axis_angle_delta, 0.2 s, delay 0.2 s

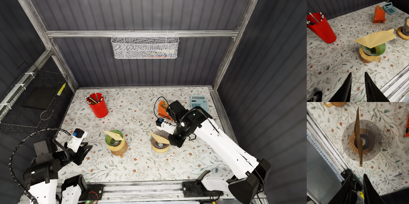R 173 -156 218, 6 22 -97, 83 -56 -7, 23. L 167 257 202, 66 -39 -64, -51 -86 0, 28. Camera -127 -57 884, 63 -1 -77, -3 -100 -1

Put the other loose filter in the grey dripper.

right position: -3.9 -2.1 0.0; rotation: 0.75 -0.66 0.00 2.8; gripper: 2.4
left position: 0.0 0.0 0.0
